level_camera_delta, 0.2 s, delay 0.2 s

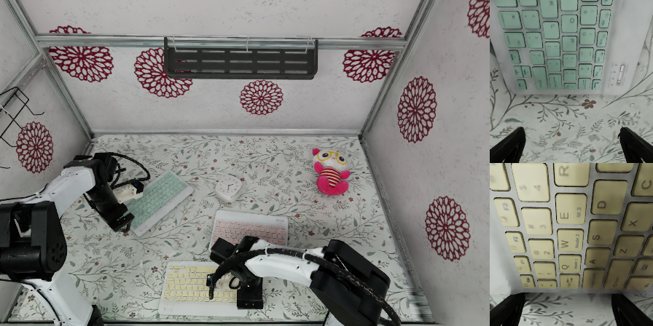R 25 867 244, 7 100 0, 2 0 100, 82. L -397 820 438, -2 100 -3, 76 0 -66, 92. Camera 881, 1 77 63, 100 -1 0

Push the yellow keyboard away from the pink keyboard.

R416507509503505508499 L500500500500500500501
